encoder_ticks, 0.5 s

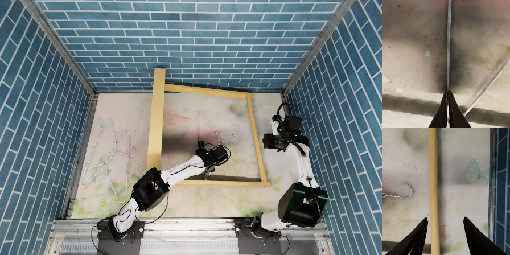R joints -15 96 74 -45 -6 -15, 383 -393 121, 40 0 -91, 1 -100 0, 63. L joints -56 132 105 -59 -12 -62, 283 -62 22, 22 4 -98, 10 -99 -1, 3. Camera 0 0 1038, 44 -1 -90, -1 -100 1
1877,3139,2892,1534,1980,1874,63,1410,3545,3248,1375,1911,1342,3

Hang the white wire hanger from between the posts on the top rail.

1889,3151,2892,1548,1985,1886,62,1438,3434,3312,1265,1933,1350,0
